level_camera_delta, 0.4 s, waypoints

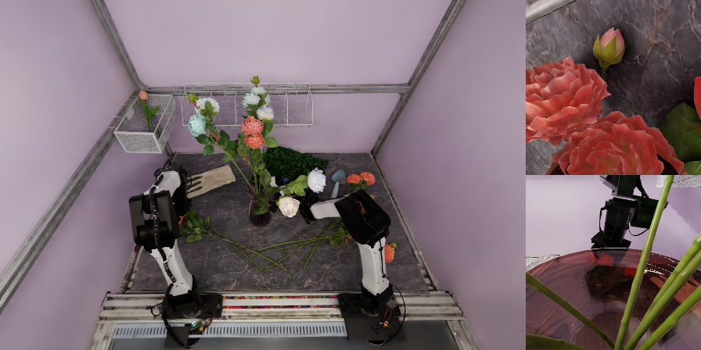R -17 712 468, -100 0 -5, -5 2 100, 67. L -361 815 423, -25 94 -23, 24 29 93, 48. Camera 880, 0 78 63, 100 0 0

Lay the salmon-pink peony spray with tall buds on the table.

R500500500500500500496 L498508488491500505539
